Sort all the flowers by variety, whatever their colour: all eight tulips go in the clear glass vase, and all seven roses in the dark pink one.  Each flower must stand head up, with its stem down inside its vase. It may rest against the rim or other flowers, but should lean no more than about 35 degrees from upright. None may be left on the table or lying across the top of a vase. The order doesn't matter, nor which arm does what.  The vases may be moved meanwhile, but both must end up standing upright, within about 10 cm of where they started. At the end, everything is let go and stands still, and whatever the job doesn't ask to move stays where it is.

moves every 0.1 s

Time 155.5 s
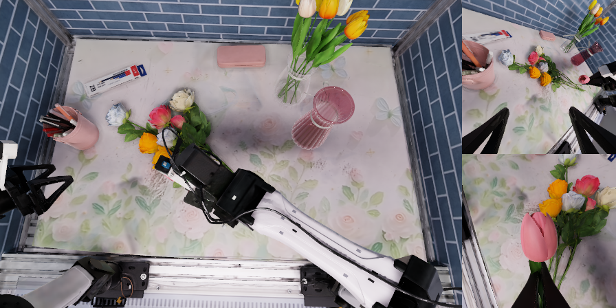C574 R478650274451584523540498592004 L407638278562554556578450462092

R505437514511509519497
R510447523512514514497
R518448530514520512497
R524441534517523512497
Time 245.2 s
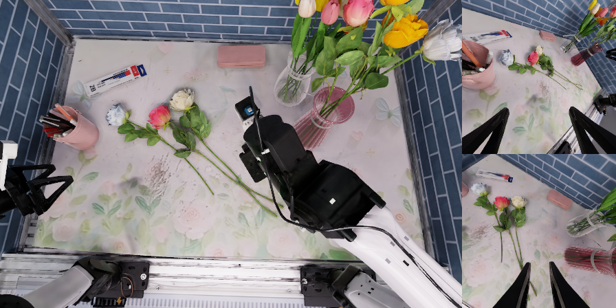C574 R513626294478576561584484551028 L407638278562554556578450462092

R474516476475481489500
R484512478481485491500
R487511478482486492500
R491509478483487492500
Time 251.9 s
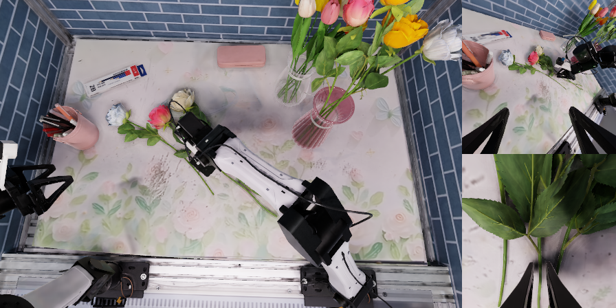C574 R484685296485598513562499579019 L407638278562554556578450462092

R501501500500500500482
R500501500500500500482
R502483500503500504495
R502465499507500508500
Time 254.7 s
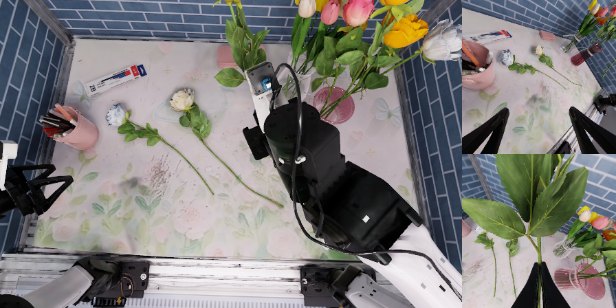C574 R515599304479546586592479534004 L407638278562554556578450462092

R540431513519515509497
R546424515522517510497
R551423514523517510497
R544433511520514508497
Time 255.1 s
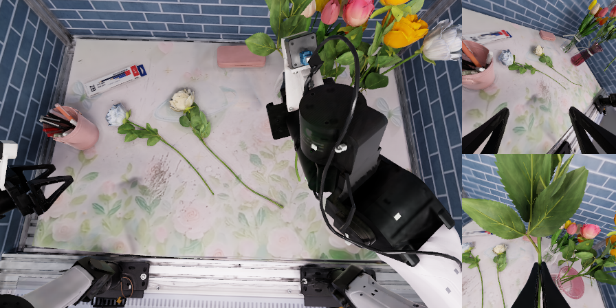C574 R526587311490535593596480518004 L407638278562554556578450462092

R550428512522515509497
R554424512523516509497
R545432507521513508497
R551428509522515508497
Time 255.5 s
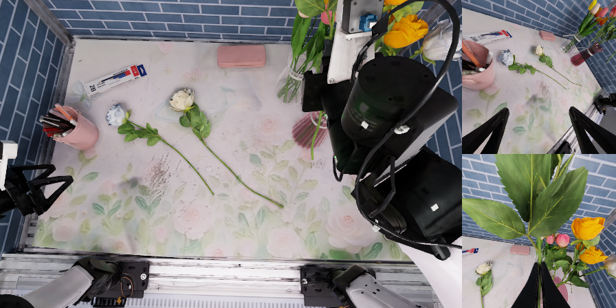C574 R538576316502523597598482502004 L407638278562554556578450462092

R552428510523515507497
R542437506520512506497
R541443510519512506497
R533455511516510504497
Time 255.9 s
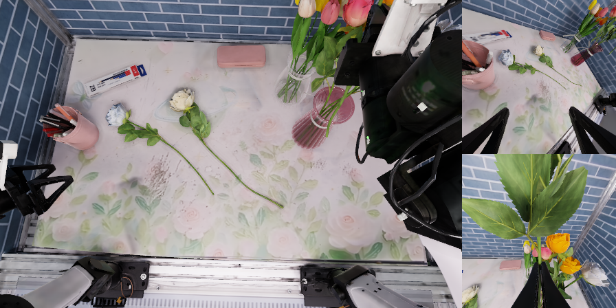C574 R549566320512511599599486489004 L407638278562554556578450462092

R532459514515509504497
R530462510514508503497
R523465507513505503497
R517467505513503503497
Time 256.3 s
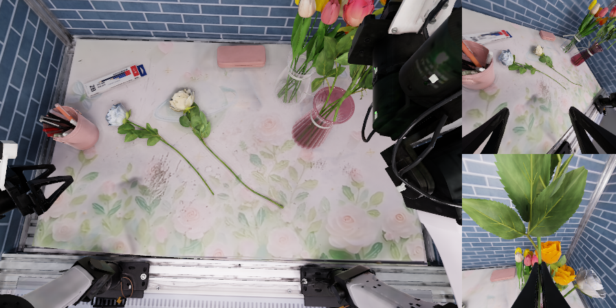C574 R556563326520506598597488481004 L407638278562554556578450462092

R514469505512502503497
R513471505511502503497
R511472503510501502497
R511471502510501502497
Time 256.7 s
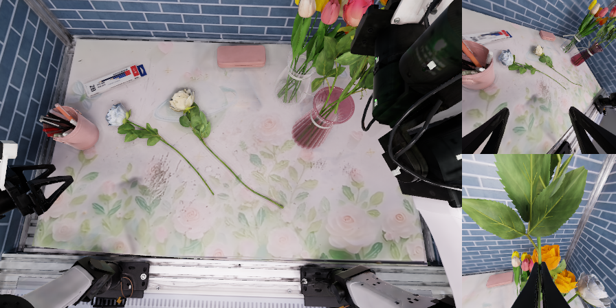C574 R558564330522505597597489479004 L407638278562554556578450462092

R512471500511501502497
R512470500511501502497
R511471500510501502497
R509473498509501502497
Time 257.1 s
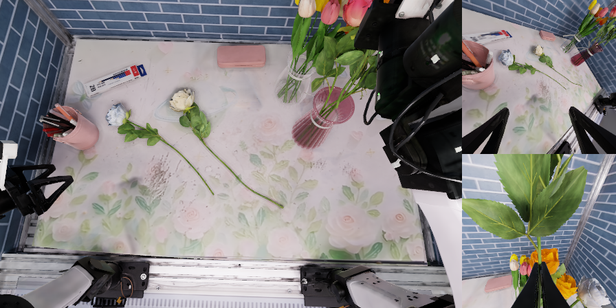C574 R560564332523503597597490478004 L407638278562554556578450462092

R507474496509501501497
R507472494509501501497
R508470493509501502497
R508472493509501501497
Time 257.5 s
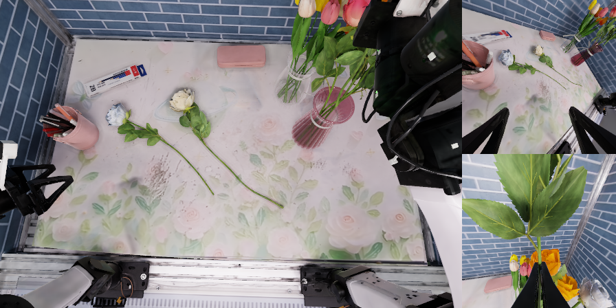C574 R560563333523503597597490478004 L407638278562554556578450462092

R508472493508501501497
R507475493508501501497
R506480493506500501497
R503488495504500501497
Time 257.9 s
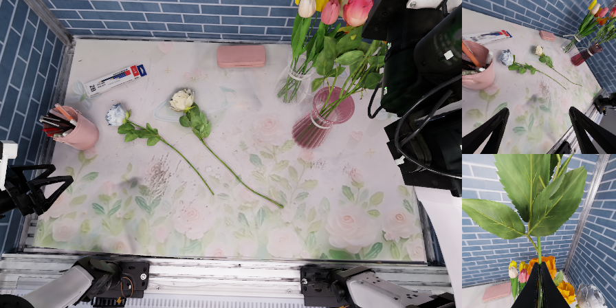C574 R561558332524497597597492476004 L407638278562554556578450462092

R502493495
R501494495
R501495495
R501497496
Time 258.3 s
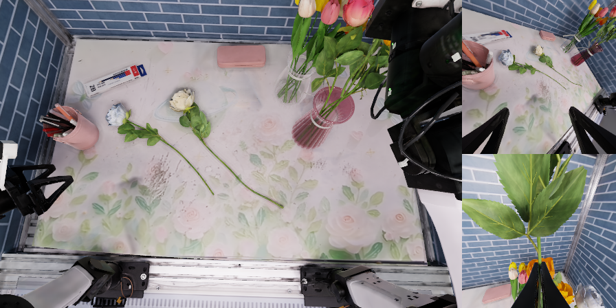C574 R562557331524496597597493476004 L407638278562554556578450462092

R500499498
hold
R499503502
R499503502
R499503502
R499503502
R499503502
R499503502
R499503502
R499503502
R499503502
R499503502
R499512502
R499521501500500501497
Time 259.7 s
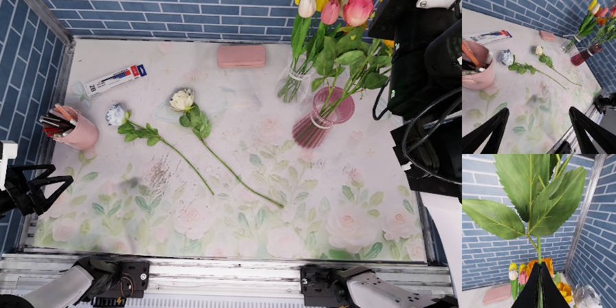C574 R562557331523495597597493476004 L407638278562554556578450462092

R499535501
R500541499
R501536495503500502497
R502529493506500503497
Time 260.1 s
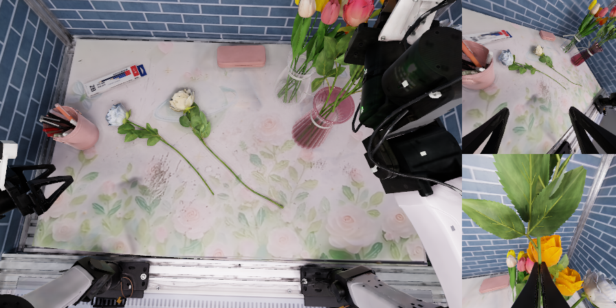C574 R561574332523501597597490477004 L407638278562554556578450462092

R502525491507500503497
R502525491508500503497
R501527491507500503497
R501528491507500503497
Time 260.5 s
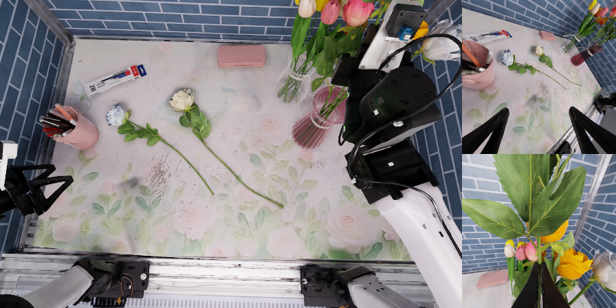C574 R561586331523500597597490477004 L407638278562554556578450462092

R501528490506500503497
R502527489507500503497
R502527488507500503497
R502527488507500503497
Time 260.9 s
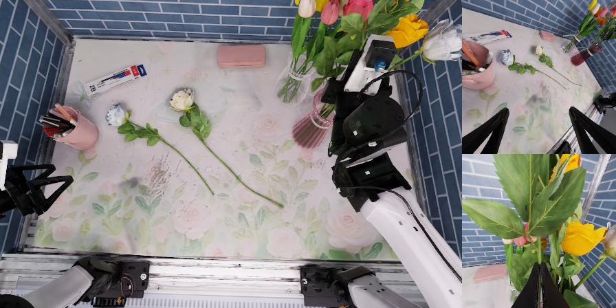C574 R562601329523500597597490477004 L407638278562554556578450462092

R502528488506501503497
R501528488506501503497
R500524489506500503497
R499523491505500503497
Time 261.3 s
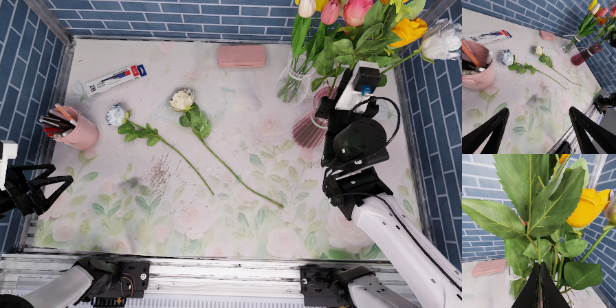C574 R562611326523498597597491477004 L407638278562554556578450462092

R499517494505500503497
R498514496503500502497
R498510496502500502525
R498507496502500502525
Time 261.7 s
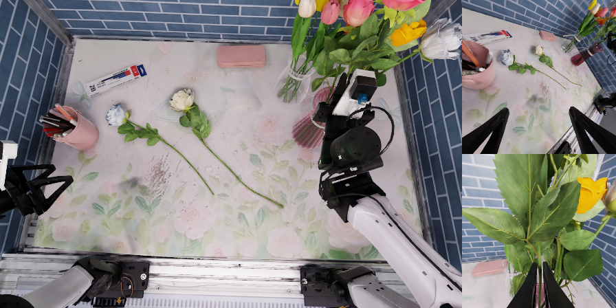C574 R562613326523495597597493477019 L407638278562554556578450462092

R498508497501500502518
R498510497
R498512497
R498513497
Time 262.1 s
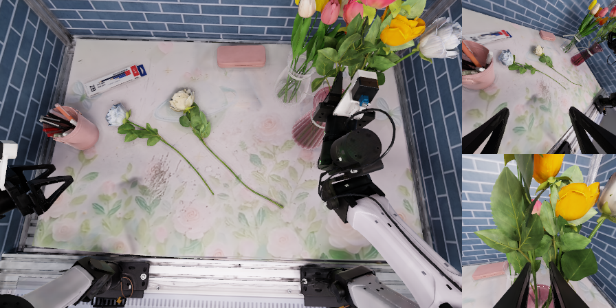C574 R562613325522493597597494477028 L407638278562554556578450462092

R496510483
R494504470
R494496458
R499487467502502501500
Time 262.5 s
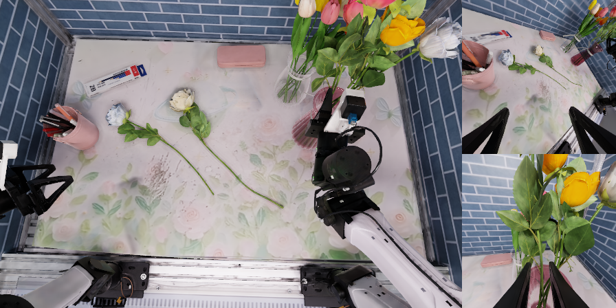C574 R558616317520495598598494480028 L407638278562554556578450462092

R497488469498501500500
R490497469491499497500
R485504467488497495500
R482507471483495494500
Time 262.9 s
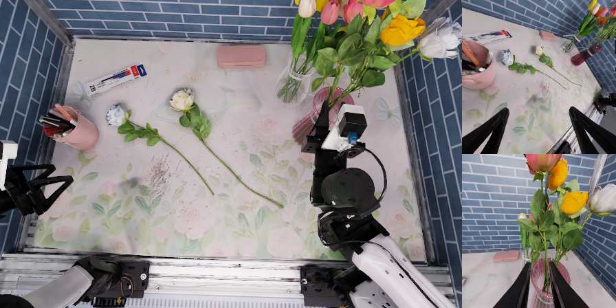C574 R552612308515498599599493485028 L407638278562554556578450462092

R480513478479494492500
R476514484476492491500
R474510486476490491500
R475509486476489491500
